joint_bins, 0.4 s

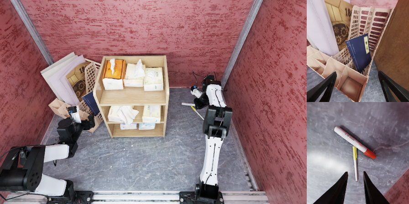R joints -10 141 127 -66 -8 -38, 518 -375 66, 20 8 -98, 48 -88 3, 39. L joints 1 84 22 48 2 -5, 394 303 146, 97 -2 -25, 0 -100 10, 93. Camera -139 -87 905, 64 1 -77, 1 -100 0

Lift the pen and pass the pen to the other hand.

128 128 128 129 128 127 106 128 128 128 128 128 128 255
